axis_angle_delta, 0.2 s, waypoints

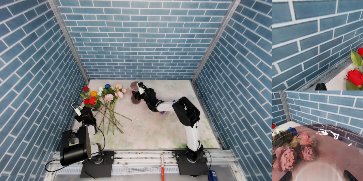R 476 54 161, 79 59 -19, 60 -80 0, 69. L 288 493 156, 60 78 -17, 80 -61 1, 0. Camera -145 73 876, 65 -2 -76, -1 -100 1

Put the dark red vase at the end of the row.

right position: 0.1 -0.2 2.4; rotation: 0.75 -0.66 0.01 0.2; gripper: 2.8
left position: 0.0 0.0 0.0; rotation: 0.26 -0.96 0.00 0.1
